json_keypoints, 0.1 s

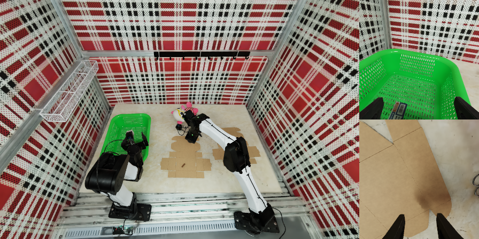R 422 17 51, 19 9 -98, 91 -39 14, 37. L 359 358 132, 93 35 -8, 36 -93 9, 87. Camera -119 70 855, 66 3 -75, 7 -100 2
{"right": {"points": [399.6, 7.0, 168.8, 396.5, 28.6, 47.4, 448.5, 6.3, 55.5]}, "left": {"points": [246.8, 315.3, 141.3, 377.9, 308.1, 136.4, 339.3, 407.5, 127.0]}}

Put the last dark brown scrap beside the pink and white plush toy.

{"right": {"points": [362.6, 12.5, 187.8, 338.8, 28.8, 67.9, 396.0, 31.2, 70.6]}, "left": {"points": [246.8, 315.3, 141.5, 377.9, 308.1, 136.6, 339.3, 407.5, 127.3]}}
